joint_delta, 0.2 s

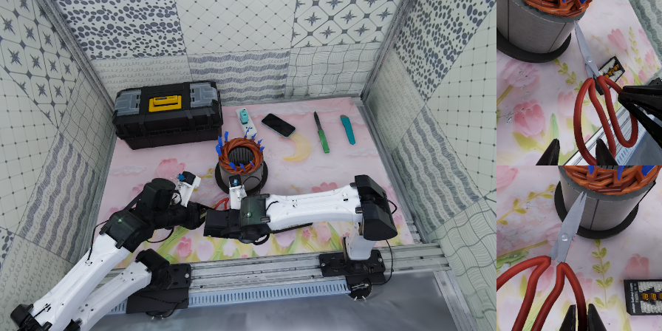R joints 83 98 81 -61 40 70, 143 34 176, 63 9 -77, 16 -99 2, 8. L joints -38 34 35 -45 17 -22, 143 132 184, 34 -68 -65, -48 -72 50, 29. Camera -192 20 930, 54 -2 -84, -7 -100 -2

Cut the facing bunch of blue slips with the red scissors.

R500500500500500500492 L457529482542457486499
